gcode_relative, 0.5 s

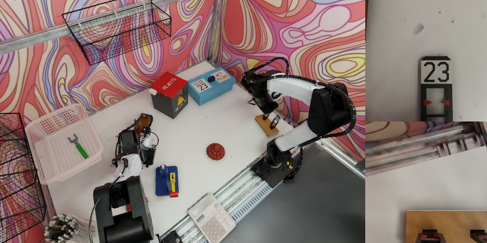R 175 -438 111, -16 -55 -82, -97 25 1, 27. L 351 137 41, 37 -38 -85, -73 -68 -2, 51. Camera -49 218 805, 48 -33 -81, -59 -81 -1

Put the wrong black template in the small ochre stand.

T1 G91 G1 X-3.8 Y0.3 Z-1.8 A0.9 B0.7 C0.5 S0.0
T2 G91 G1 X-2.5 Y-1.9 Z-15.3 A0.6 B1.8 C0.0 S9.1
